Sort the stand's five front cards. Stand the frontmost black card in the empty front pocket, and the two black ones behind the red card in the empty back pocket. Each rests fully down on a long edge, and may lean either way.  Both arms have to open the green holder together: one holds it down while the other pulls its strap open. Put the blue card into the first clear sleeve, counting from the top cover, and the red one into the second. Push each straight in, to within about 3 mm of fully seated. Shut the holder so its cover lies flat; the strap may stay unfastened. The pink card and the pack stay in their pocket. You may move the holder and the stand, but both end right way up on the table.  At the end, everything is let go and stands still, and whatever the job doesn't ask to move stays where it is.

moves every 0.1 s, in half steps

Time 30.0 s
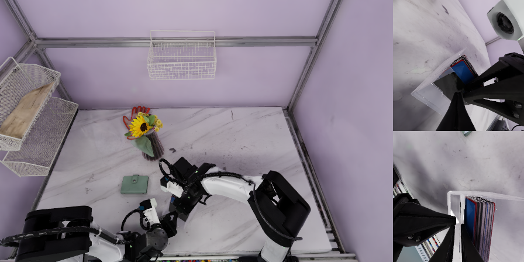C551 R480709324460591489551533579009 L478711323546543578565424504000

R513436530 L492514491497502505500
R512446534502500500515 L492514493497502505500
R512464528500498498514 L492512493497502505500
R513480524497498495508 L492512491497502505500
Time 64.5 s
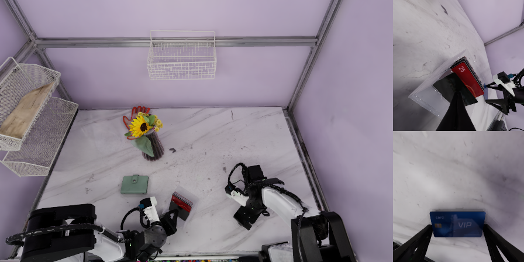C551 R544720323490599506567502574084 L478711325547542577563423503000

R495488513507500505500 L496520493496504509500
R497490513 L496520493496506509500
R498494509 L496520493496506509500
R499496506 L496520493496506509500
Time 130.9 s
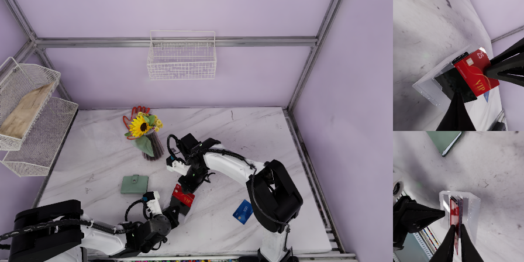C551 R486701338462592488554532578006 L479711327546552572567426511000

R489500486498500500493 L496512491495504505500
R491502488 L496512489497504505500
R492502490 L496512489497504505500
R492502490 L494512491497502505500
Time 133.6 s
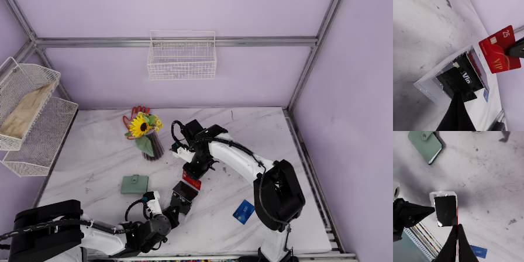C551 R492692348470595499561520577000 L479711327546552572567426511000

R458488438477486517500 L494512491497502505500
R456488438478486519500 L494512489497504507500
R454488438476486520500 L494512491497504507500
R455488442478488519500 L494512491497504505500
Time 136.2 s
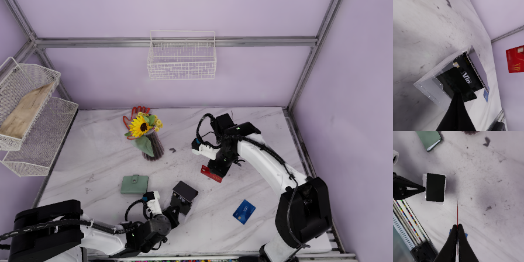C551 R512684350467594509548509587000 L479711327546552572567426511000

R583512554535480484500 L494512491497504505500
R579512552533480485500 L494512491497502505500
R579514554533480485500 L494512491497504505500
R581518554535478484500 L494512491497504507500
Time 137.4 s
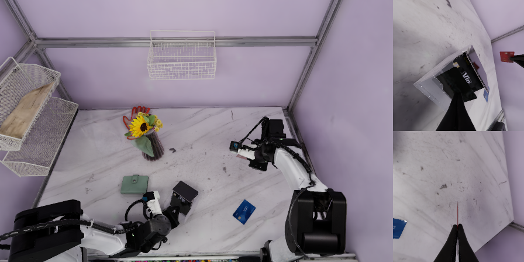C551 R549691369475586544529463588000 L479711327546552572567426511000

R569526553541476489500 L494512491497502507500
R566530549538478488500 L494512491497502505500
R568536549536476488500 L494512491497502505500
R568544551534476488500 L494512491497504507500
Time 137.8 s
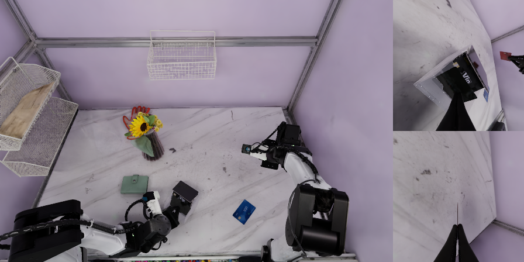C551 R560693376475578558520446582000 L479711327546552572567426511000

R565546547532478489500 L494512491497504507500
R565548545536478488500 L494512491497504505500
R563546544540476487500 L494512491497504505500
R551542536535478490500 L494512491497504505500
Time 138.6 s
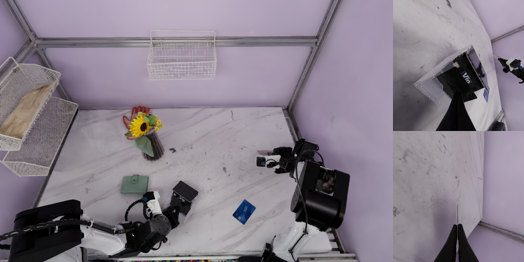C551 R575707384469560574503423564000 L479711327546552572567426511000

R504534511530486489500 L494512491497502507500
R504536507527488492500 L494512489497504505500
R502536502519492494500 L494512491497504505500
R504530501513496495500 L494512491497502507500
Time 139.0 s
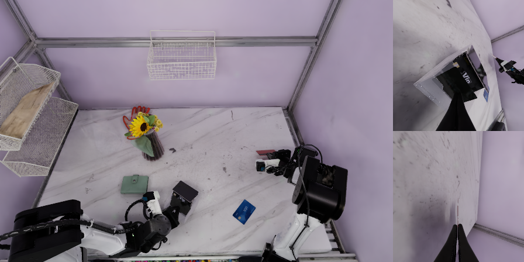C551 R575710386467552579498416554000 L479711327546552572567426511000

R502528500509498496500 L494512491497504507500
R503534495 L494512491497504505500
R502540491 L494512491497504505500
R502542489 L494512489497504507500
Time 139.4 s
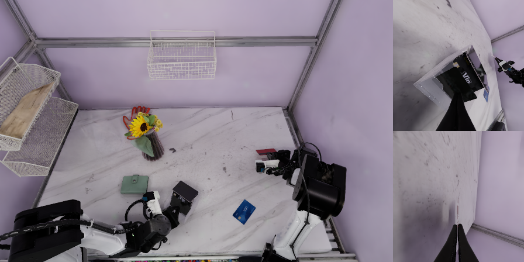C551 R575711387467549580496414551000 L479711327546552572567426511000

R502540489 L494512491497504507500
R501538487 L494512491497502507500
R499534486 L494512491497502507500
R499530486 L494512491497502507500
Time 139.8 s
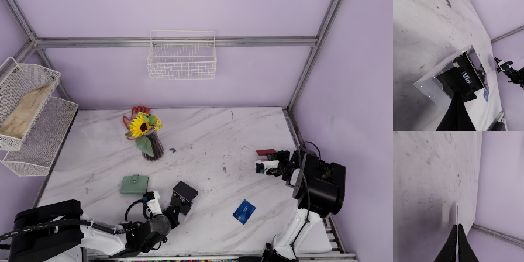C551 R575712387467549581496414551000 L479711327546552572567426511000

R499530486 L494512491497504505500
R501530487 L494512491497502507500
R499530486 L494512491497502507500
R501526487 L494512491497504507500
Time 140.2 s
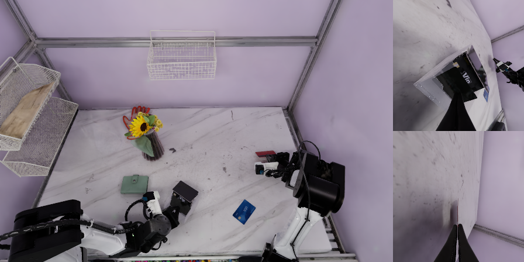C551 R575715386467550580496414552000 L479711327546552572567426511000

R501514494 L494512491497502507500
L494512491497502505500
L494512491497504507500
L494512491497502507500
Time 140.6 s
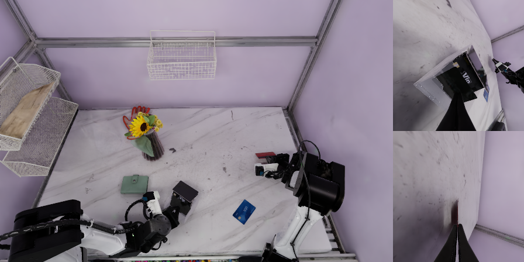C551 R575715385467550580496414552000 L479711327546552572567426511000

L494512491497502505500
L494512491497502505500
R500502498498500500514 L494512491497504507500
R500502498498500500508 L494512491497504507500
R500502498498500500505 L494512491497502505500
L494512491497504505500
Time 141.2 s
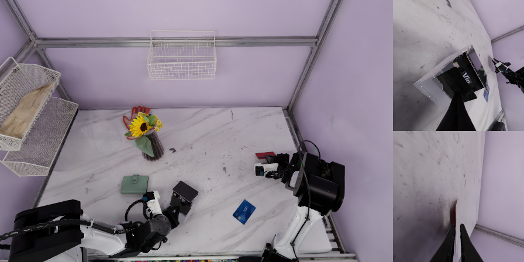C551 R575715385467550580496414551007 L479711327546552572567426511000

L494512491497502507500
L494512489497504507500
L494512491497502507500
R502500498500500500506 L494512491497502505500
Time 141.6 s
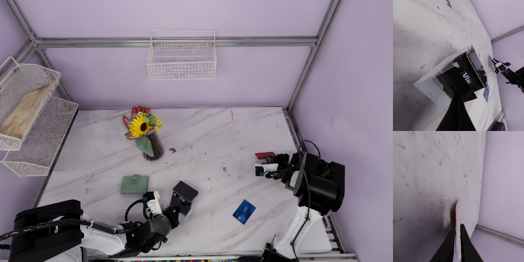C551 R575716385467550580496415552008 L479711327546552572567426511000

R501500496500500500506 L494512491497502505500
R502502483500500500505 L494512491497502507500
R502504471 L494512491497502507500
R501488465 L494512491497504505500
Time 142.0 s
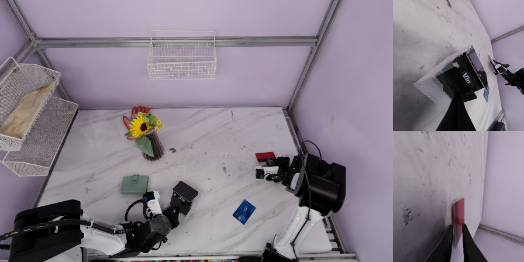C551 R576718382467552579497416554014 L479711327546552572567426511000

R501462469 L494512491497504505500
R498432474506498499500 L494512491497502505500
R495414478508496498500 L494512491497502507500
R482426481501510506500 L494512491497504507500
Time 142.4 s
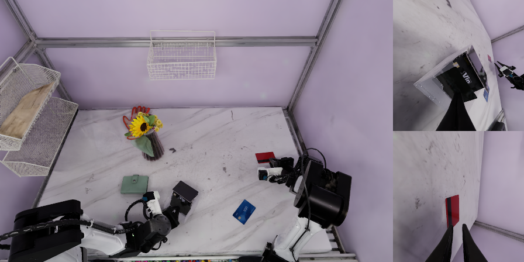C551 R576710378468550580497415552014 L479711327546552572567426511000

R469450480493524516500 L494512491497504507500
R460476478485538524500 L494512491497502505500
R458486485481546527500 L494512491497504507500
R465484489483552526500 L494512491497502507500
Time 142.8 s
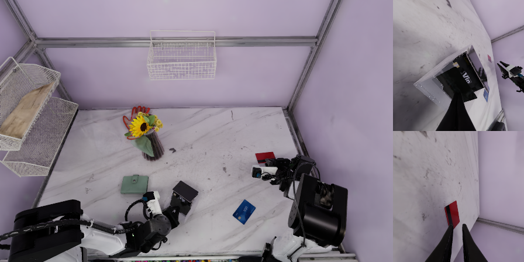C551 R569706374474553580512419557014 L479711327546552572567426511000

R474480491485558526500 L494512491497502505500
R477482491486560528500 L494512491497502507500
R479482490486562528500 L494512491497504507500
R479484490486564528500 L494512491497502505500
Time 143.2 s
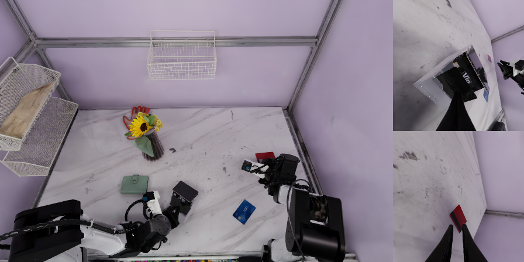C551 R562705372486558580534427559014 L479711327546552572567426511000

R479484486486564528500 L494512491497502507500
R480486484486564528500 L493498487497502507500
R484484483485566526500 L491484486497504507500
R483480487487566525500 L486474485497504505500
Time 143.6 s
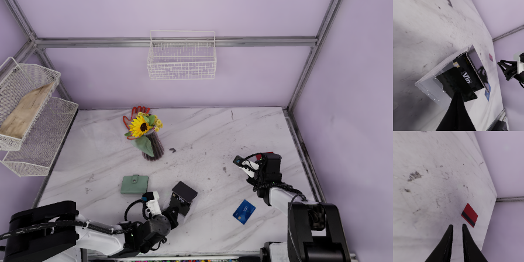C551 R555706368497567574556439556014 L478711326545555571569429511000

R482468494491566524500 L485464489
R481462496493566526500 L480464500501516496500
R482462492493566526500 L473464510504530491500
R479464490493566524500 L467468519506542489500
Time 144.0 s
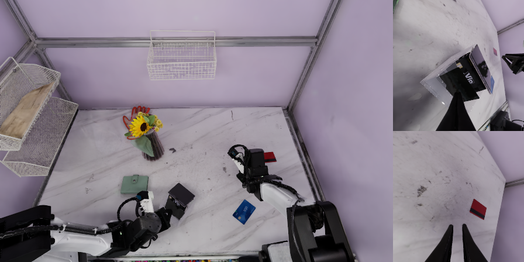C551 R549704366507573567575452544014 L471711325549560563572432509000

R477468489493566524500 L471468525510548490500
R475474487491564524500 L479468525512554489500
R476480483489564523500 L480470523512558491500
R475482481489564523500 L480472523514560491500
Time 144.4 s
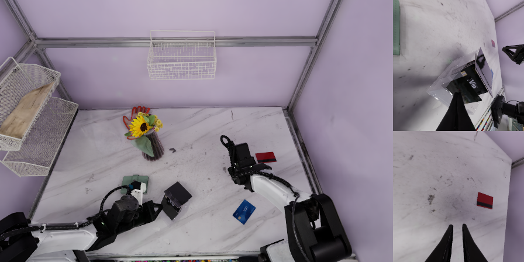C551 R543702364514580558590465526014 L463711329563560549570429497000

R473480481489562523500 L478474521517562492500
R471480482489562523500 L478476521519562492500
R471480480488562521500 L477476525519560494500
R469480478488562521500 L481478525520550496500
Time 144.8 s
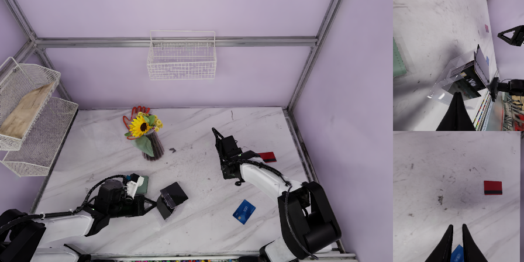C551 R537701362518587546597478504014 L458711331577557528563425480000

R468480476488560521500 L485478524522538499500
R466480477488560521500 L492480520523524501500
R462482477488558521500 L497478525525512503500
R458482476489556523500 L500478529525504503500
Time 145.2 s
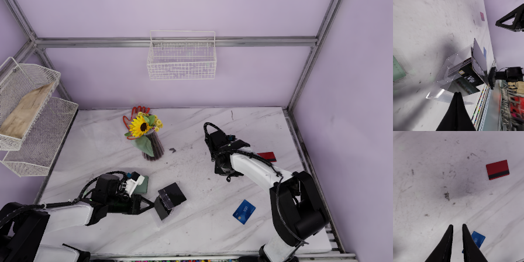C551 R531700360519592534597488479014 L456711329581556518558424472000

R458484474487556523500 L499480535525498503500
R457482472487556523500 L500480537523496503500
R456482475487554523500 L500480539523494503500
R449484472480548523507 L500480537521494504500
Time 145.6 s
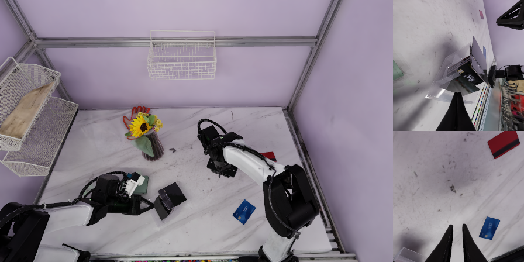C551 R524698357514596523589497455015 L456711329582555517558424470000

R445486471476542524507 L499480535521496502500
R436488467469530525519 L499480535521494502500
R430490462461518527515 L501480533518496500500
R424488459455508528523 L502482530516496501500
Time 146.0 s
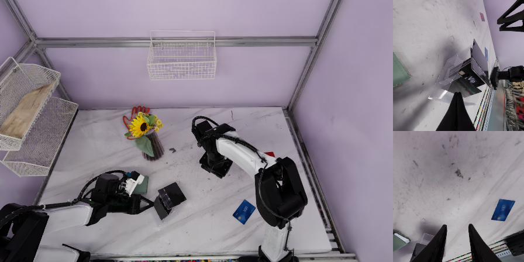C551 R514698354503600506582502443038 L455711331580557521560427468000

R421488456453504529516 L505482522512498497500
R420488450451502529524 L507482515507500496500
R419488448451500529516 L508484507505502493500
R423488449453500527523 L509484502503504493500
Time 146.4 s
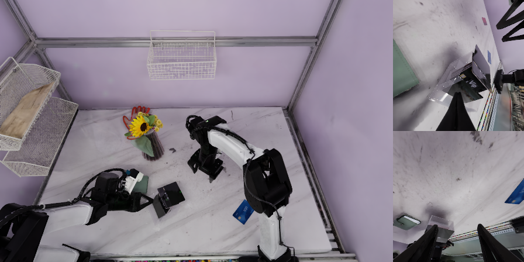C551 R502698350486598484581502442069 L455711334578558525563430467000

R433486453456500524516 L510486498500504492500
R443486455461500521508 L509488496500504492500
R453486461467498517513 L509488496501504494500
R460486466472498514513 L507492494499504494500
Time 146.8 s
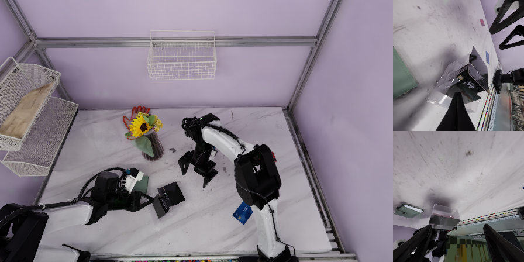C551 R494698347475591468580501440089 L455709334579556525561429465000

R467488470476496513507 L503496495
R472490473480496511500
R474490475481496508500
R479490478485496507500
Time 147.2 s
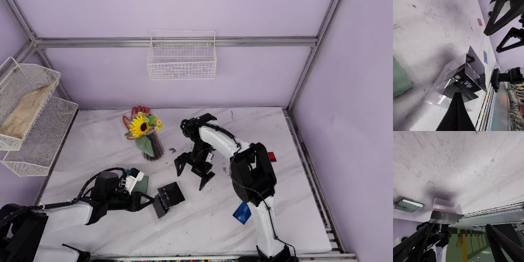C551 R490698345469586460580501440093 L456709334580555524559428465000

R481496480489494504500
R483500479492494502500
R488500482496494499500
R490498484496494499500
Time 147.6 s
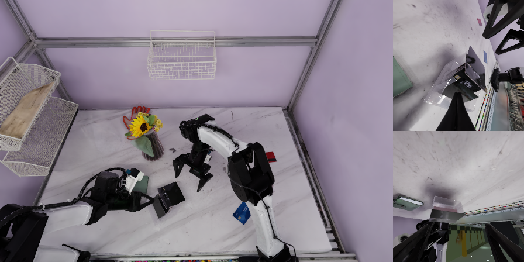C551 R488698343468585458580501440093 L456709334580555524559428465000

R493498487
R496498489
R496498489
R496498491
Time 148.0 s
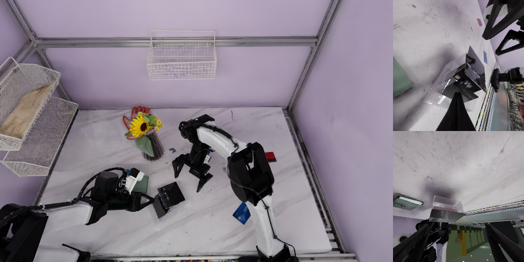C551 R488698343468584457580500440093 L456709334580555524559428465000

R496496491
R498496492
R501496496
hold
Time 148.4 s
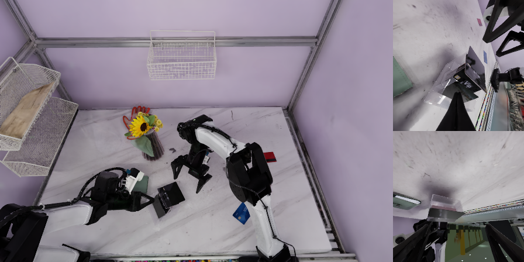C551 R487698342469584456581499442093 L456709334580555524559428465000

hold
hold
hold
hold
R494502499502514500500
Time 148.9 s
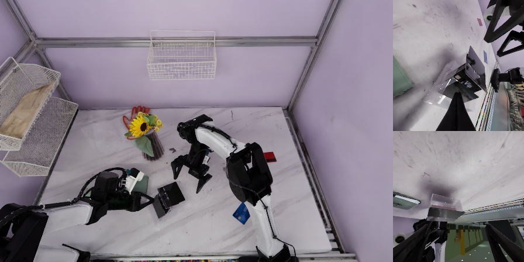C551 R487698342469584455581499442093 L456709334580555524559428465000

R487504499502528500500
R483504496502538500500
R475492497505544503500
R468480505510548506500
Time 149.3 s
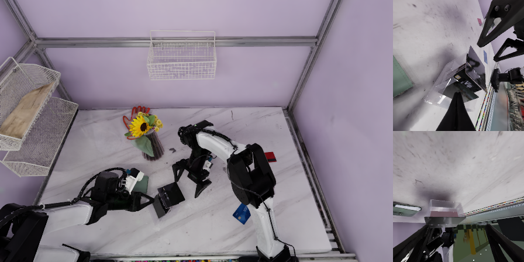C551 R486701340466584458572494430093 L456709334580555524560428465000

R465478508510550506500
R467486507508550507500
R467490509508552507500
R473496510506538507500
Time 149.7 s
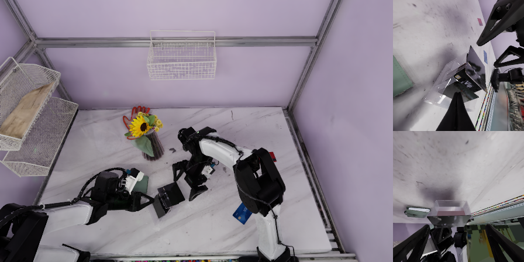C551 R483701339459585467555495417093 L456709334580555523560428465000

R478496513508526507500
R481500514508516509500
R490502508506510507500
R491500506505506505500
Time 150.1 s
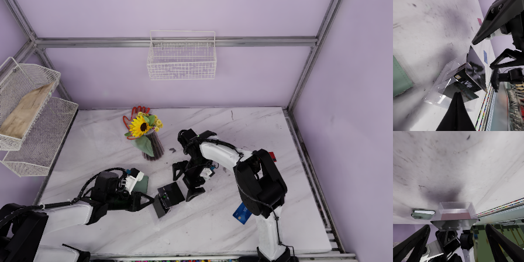C551 R482703340456585471549496413093 L456709334580555523560428465000

R493494504506504507500
R495494503505504505500
R494494501505504505500
R496492501503504505500
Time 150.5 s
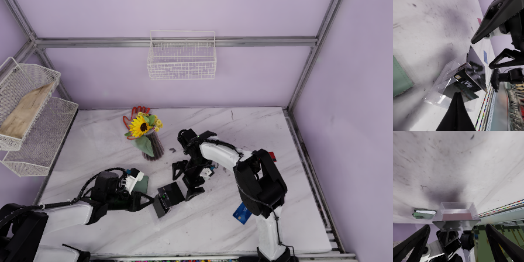C551 R481704340455585472549497413093 L456709334580555523560428465000

R496492499503504503500
R496492499503504503500
R496490501505502503500
R496488501505502505500
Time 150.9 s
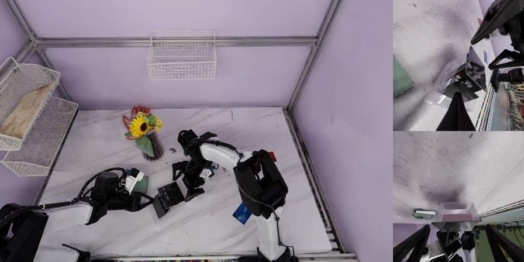C551 R481704340455585473547498412093 L456709334580555524560428465000

R497488503
R498494500
hold
hold
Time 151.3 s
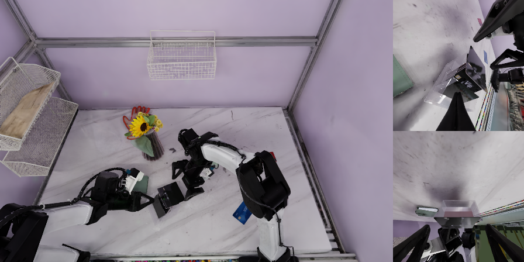C551 R481702341453585475547500412093 L456709334580555524560428465000

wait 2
R497508497
R495514497
R493514497
R491516498
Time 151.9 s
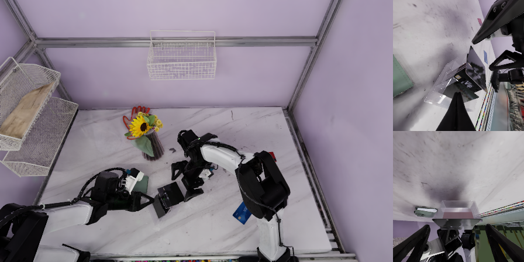C551 R480703340453585475547500412093 L456709334580555524560428465000

R491518498
R491520498
R491520498
R491520498
